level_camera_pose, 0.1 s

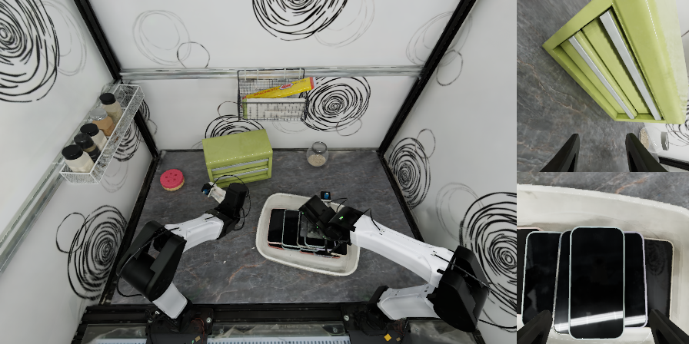R 212 762 385, 7 87 48, 99 -2 -12, 93. L -90 758 538, -3 48 88, 43 -78 45, 42. Camera 887, 0 77 64, 100 0 0
R553690346507587548599498488093 L478689385497548588543422545042

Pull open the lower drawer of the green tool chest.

R553690346507587548599498488094 L473690389489542590519412544040
